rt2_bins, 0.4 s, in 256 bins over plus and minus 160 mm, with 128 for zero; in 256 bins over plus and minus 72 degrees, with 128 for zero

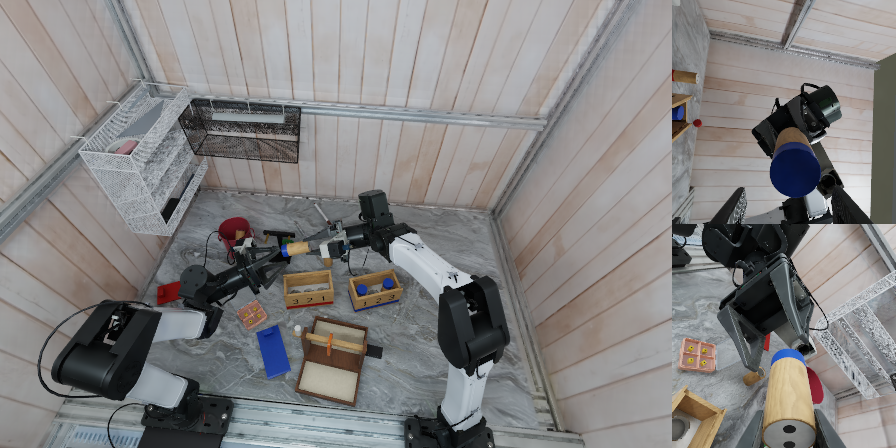R 339 52 256, -18 96 -22, 65 28 71, 29. L 308 124 237, 51 -85 15, 9 22 97, 52. Camera -106 -41 880, 64 4 -77, 9 -100 2

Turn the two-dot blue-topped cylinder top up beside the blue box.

0 128 128 128 128 128 128 205 134 120 130 128 127 128 111
